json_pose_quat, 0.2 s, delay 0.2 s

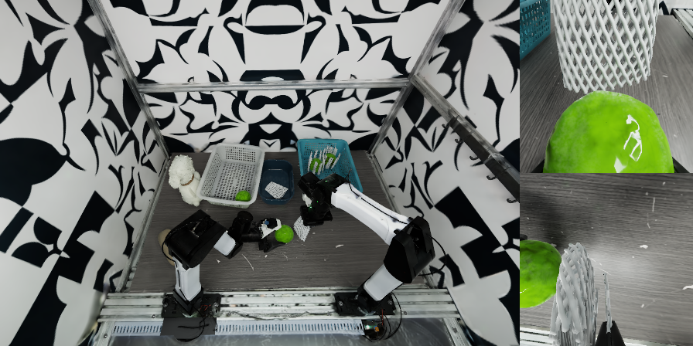R 245 -129 137, -1 7 -100, 13 -99 -7, 2. L 237 -21 57, 12 -94 -31, -99 -13 0, 67. Camera -127 63 907, 63 0 -78, -1 -100 0
{"right": {"position": [0.245, -0.129, 0.137], "rotation": [0.034, -0.997, -0.063, 0.005], "gripper": 0.002}, "left": {"position": [0.237, -0.021, 0.057], "rotation": [0.388, 0.609, -0.533, 0.441], "gripper": 0.067}}

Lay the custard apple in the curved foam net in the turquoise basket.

{"right": {"position": [0.246, -0.132, 0.139], "rotation": [0.033, -0.997, -0.068, -0.002], "gripper": 0.000}, "left": {"gripper": 0.059}}
